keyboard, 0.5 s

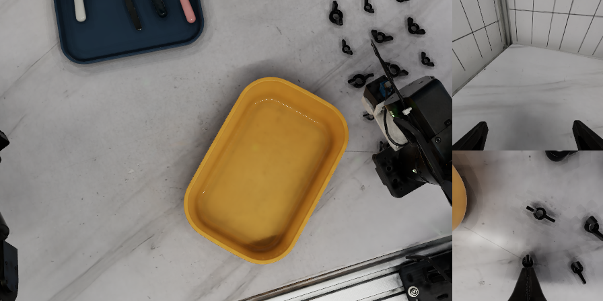R 232 751 105, -11 98 18, 87 0 49, 2. L -394 673 131, -57 32 76, 79 -3 61, 91. Camera 772, -1 99 15, 100 1 0

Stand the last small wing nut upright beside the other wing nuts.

R> d2 r39 q1 z17
